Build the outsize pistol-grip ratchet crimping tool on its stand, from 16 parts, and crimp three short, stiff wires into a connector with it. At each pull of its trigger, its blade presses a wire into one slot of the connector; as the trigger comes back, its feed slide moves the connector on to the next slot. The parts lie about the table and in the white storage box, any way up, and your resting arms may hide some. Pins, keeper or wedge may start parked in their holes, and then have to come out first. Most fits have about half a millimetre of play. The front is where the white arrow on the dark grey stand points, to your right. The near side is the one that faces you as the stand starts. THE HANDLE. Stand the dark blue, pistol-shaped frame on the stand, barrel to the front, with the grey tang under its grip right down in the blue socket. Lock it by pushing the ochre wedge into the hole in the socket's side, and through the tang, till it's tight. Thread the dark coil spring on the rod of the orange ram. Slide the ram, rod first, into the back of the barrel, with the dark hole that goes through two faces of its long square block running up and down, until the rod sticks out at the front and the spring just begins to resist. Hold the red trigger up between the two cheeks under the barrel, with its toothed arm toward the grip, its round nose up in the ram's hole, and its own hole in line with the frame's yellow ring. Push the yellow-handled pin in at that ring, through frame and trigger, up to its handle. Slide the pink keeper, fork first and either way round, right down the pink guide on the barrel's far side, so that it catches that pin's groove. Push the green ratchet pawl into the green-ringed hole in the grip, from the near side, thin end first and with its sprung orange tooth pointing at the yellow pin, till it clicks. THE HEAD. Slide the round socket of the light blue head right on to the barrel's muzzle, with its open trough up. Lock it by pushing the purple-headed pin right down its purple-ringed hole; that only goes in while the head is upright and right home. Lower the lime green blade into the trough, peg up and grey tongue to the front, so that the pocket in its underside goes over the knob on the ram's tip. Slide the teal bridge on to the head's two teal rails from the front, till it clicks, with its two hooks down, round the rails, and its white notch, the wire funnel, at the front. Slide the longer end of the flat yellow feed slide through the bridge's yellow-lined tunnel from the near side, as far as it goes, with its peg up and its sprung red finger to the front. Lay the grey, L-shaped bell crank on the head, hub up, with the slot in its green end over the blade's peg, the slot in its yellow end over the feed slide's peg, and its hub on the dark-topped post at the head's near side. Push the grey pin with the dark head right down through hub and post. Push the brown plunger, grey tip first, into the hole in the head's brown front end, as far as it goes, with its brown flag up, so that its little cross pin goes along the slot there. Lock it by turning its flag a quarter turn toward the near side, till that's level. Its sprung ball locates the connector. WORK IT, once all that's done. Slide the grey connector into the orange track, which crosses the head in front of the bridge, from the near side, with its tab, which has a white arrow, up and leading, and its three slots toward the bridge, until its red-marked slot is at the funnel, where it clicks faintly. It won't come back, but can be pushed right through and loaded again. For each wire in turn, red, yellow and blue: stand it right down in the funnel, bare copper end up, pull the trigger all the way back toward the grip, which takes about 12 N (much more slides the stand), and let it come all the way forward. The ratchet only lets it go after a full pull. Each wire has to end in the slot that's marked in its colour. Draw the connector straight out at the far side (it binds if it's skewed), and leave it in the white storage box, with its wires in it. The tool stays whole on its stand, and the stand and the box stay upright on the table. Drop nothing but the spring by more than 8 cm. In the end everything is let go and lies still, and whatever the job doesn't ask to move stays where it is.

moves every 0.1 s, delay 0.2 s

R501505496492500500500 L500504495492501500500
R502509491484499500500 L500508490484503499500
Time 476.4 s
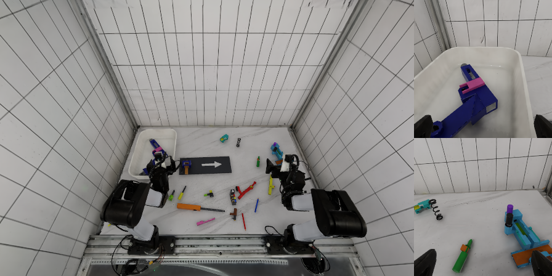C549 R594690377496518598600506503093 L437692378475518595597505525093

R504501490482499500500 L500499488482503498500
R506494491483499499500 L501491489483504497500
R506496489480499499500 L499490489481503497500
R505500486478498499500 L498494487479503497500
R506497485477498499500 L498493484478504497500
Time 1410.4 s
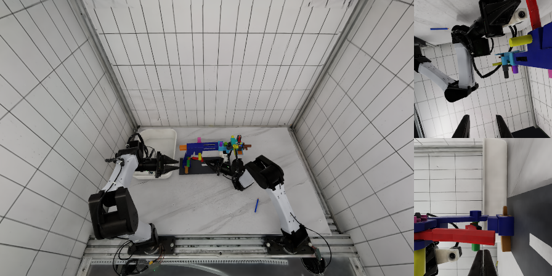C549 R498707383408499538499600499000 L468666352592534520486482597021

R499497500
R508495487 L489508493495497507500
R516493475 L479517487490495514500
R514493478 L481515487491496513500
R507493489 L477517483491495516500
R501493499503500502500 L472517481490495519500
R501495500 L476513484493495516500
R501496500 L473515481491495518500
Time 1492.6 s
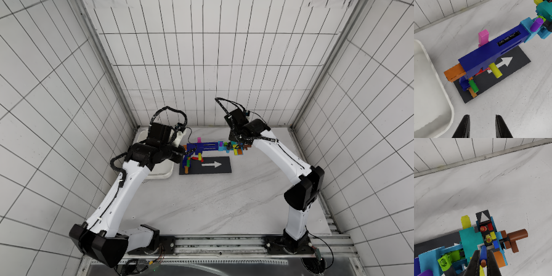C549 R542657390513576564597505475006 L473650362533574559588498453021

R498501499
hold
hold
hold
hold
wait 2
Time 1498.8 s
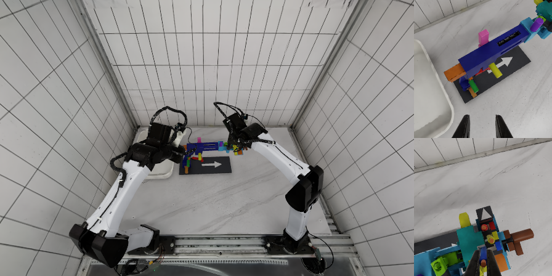C549 R541662390513576564597503477006 L473650362533574559588498453021

R499500499
R500500499
R501500499
R503499500
R502500501
R502501501
R502503501
R502503501
R502502501
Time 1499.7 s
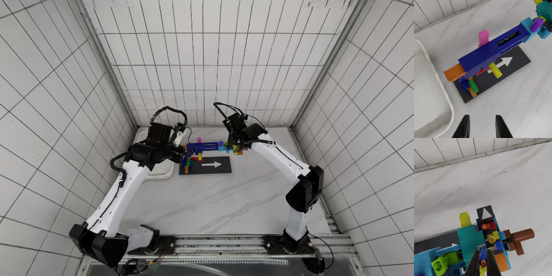C549 R541663390513576564597503477006 L473650362533574559588498453021

R502500501
R502499501
R502499501
R502499501
R502499501
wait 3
R500501500
R499502501501501501495
R499504501
R499505501
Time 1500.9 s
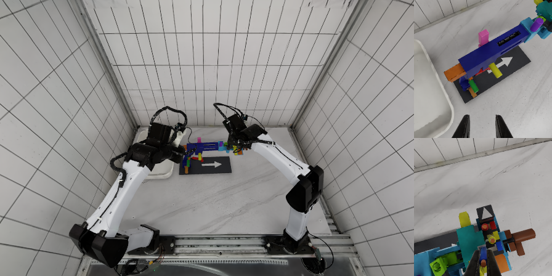C549 R541663390513576564597504477006 L473650362533574559588498453021

R500505501
R500504501
R500503500
R500503500
R500503500
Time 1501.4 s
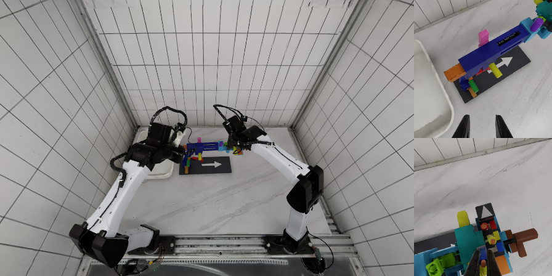C549 R541665390513575564597504477006 L473650362533574559588498453021

hold
hold
hold
hold
R500500500
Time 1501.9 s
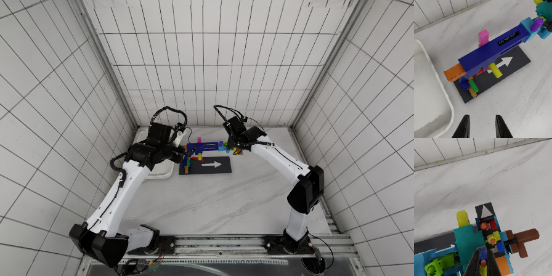C549 R541666390512575565597504476007 L473650362533574559588498453021

R499499500500500500495
R500499500500500500514
R500499500500500500513
R500499500500500500511
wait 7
R496486488500500502500
R492471476501501503500
R484464476503501512500
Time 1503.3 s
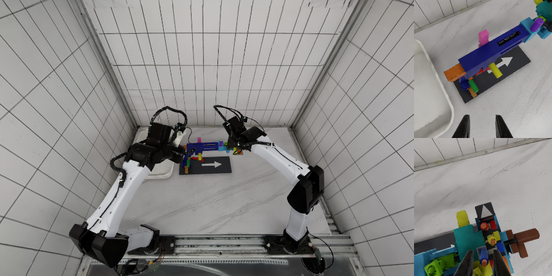C549 R541665389512576564597504476019 L473650362533574559588498453021

R477463480504501519500
R475472488504501524500
R471480493502500527500
R465484493502498529500
R461483493502497530500
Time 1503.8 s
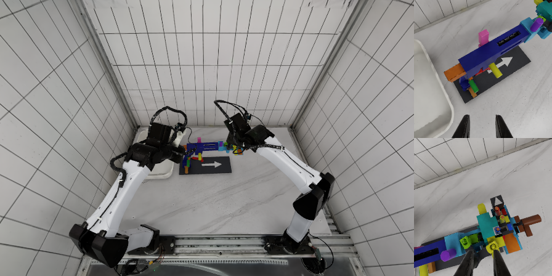C549 R535652383499572569593525475019 L473650362533574559588498453021

R460484491501496530500
R460484491500496530500
R460487490499495530496
R460488489498494530500
R459490487497493530500
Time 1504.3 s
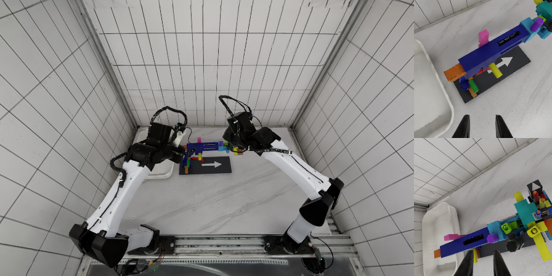C549 R523644380472565571578559477016 L473650362533574559588498453021

R457490486496492531500
R456493484495490530500
R455495483494489530500
R454500481492488529495
R453503480491487529495
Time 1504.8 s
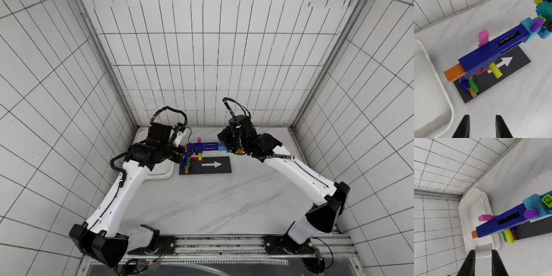C549 R511643374448556565555580476014 L473650362533574559588498453021

R453509477490485527500
R454513475489484527500
R457516473489483525500
R459516471489483524500
R468506477492486519500
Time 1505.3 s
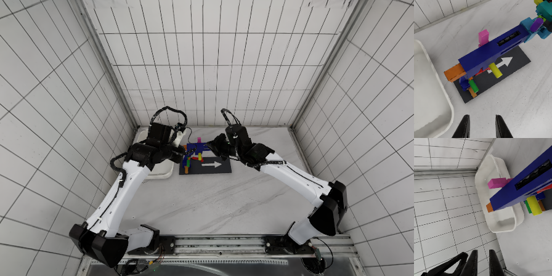C549 R498653367427548549536588468011 L473650362533574559588498453021

R470508477493486518500
R471514477493485517500
R473523477493485514500
R475530478493485513500
R476535480495484514500
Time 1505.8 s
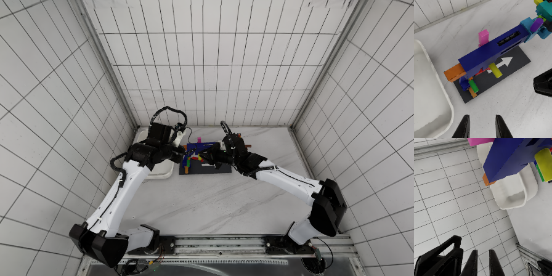C549 R490659359414538534524589461011 L473650362533574559588498453021

R478538481495485513500
R483541487498486512495
R488538492501488513495
R493529495504490512500
R499528503508492512496
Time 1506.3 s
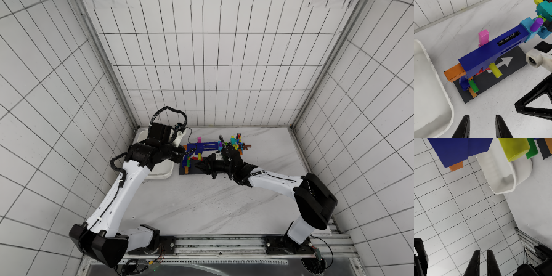C549 R486676354407530521519589458002 L473650362533574559588498453021

R506526512512494513500
R507521512512496511500
R511523514515497509500
R514519515519498510500
R515517515520498509500
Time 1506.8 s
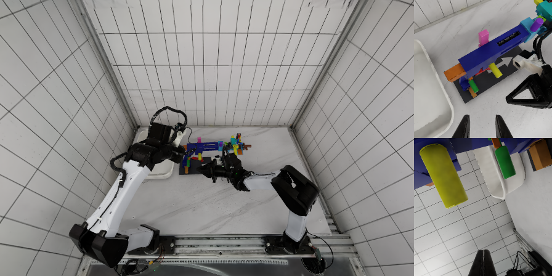C549 R488686359405520522511592463000 L473650362533574559588498453021

R521522515520500507500
R524520514522501506500
R522517511522501506500
R523523511518502503500
R522526510516502502500
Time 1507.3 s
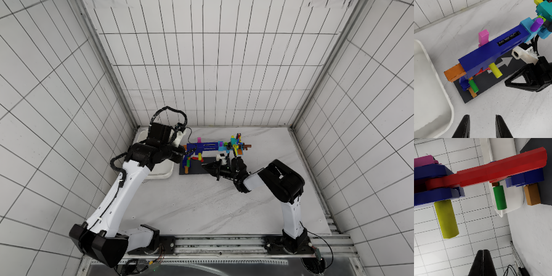C549 R497695370405507531501599483000 L473650362533574559588498453021

R522529509514502501500
R512525514511501500500
R501516515510500500500
R493506516510499501500
R492505513509498501500
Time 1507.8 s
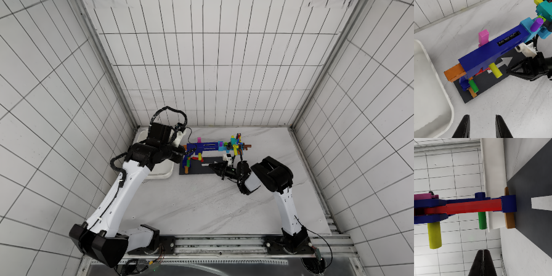C549 R503704377407503537500600492000 L473650362533574559588498453021

R494511509505498500500
R494514505503498499500
R495514503502498498500
R495514503502497498500
R494516503501497498500
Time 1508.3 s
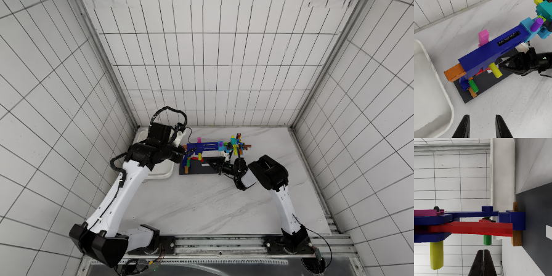C549 R499700383407497537497600500000 L473650362533574559588498453021

R494519502500497497500
R494521501499497497500
R496520498499497497500
R497519496500497497500
R499519495499498497500
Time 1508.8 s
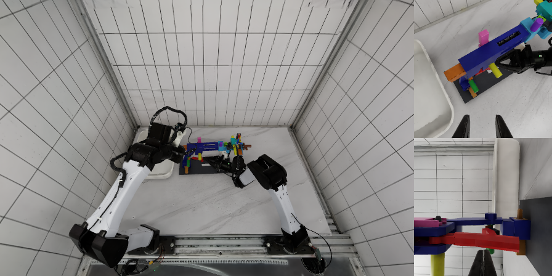C549 R497700386407496537496600501000 L473650362533574559588498453021

R499519495500497497500
R499519495500498497500
R499519495500498497500
R499515495500498497500
R500507496
R500501498
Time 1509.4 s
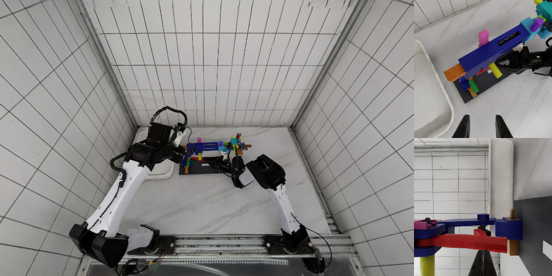C549 R498705385407499537499600499000 L473650362533574559588498453021

R500500498
hold
hold
hold
R498501501
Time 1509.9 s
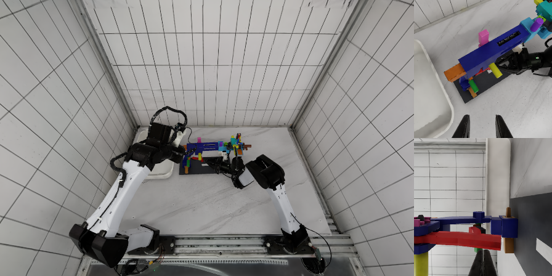C549 R497705385407499536499600501000 L473650362533574559588498453021

R495501502
R494501503
R495501503
R496501502
R496502500
R496502500
R496502500
R497502500
R498501501
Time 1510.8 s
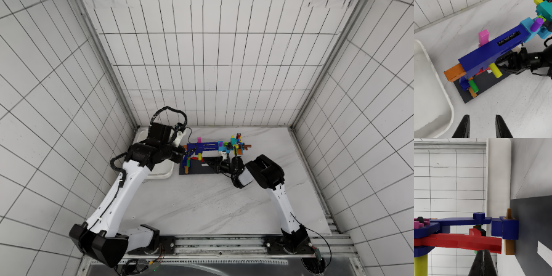C549 R496705385407499536499600501000 L473650362533574559588498453021

hold
hold
hold
hold
R499500501
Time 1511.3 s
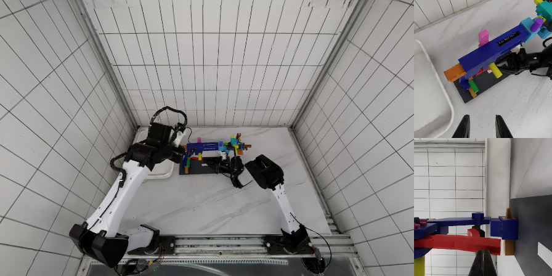C549 R496705385407499536499600500000 L473650362533574559588498453021

R497500502
R494499501
R491498500
R490498498
R490497498500499501500
R488497498
R485496497
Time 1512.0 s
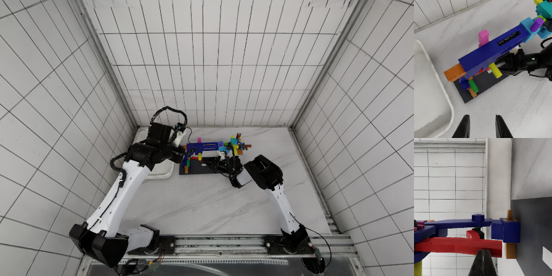C549 R494705386407499536499600501000 L473650362533574559588498453021

R483495496
R481495496
R480494495501498501500
R480493495
R479492495
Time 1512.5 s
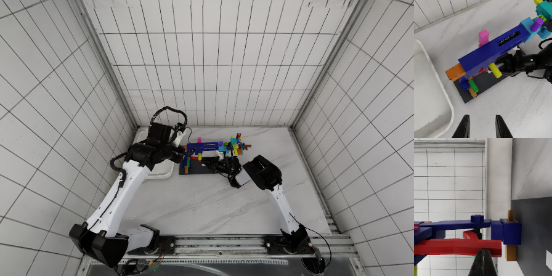C549 R492705385407499536499600500000 L473650362533574559588498453021

R478491494
R476489493502498502500
R474488492502497502500
R472486491503497502500
R471485490503497503500
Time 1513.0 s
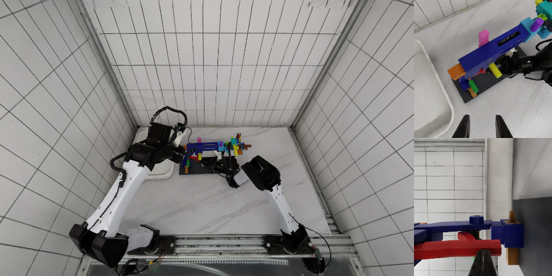C549 R489705385407499536499600500000 L473650362533574559588498453021

R470484489503496503500
R469483488503496503500
R468482487503495503500
R466481485503495503500
R468481486504495503500
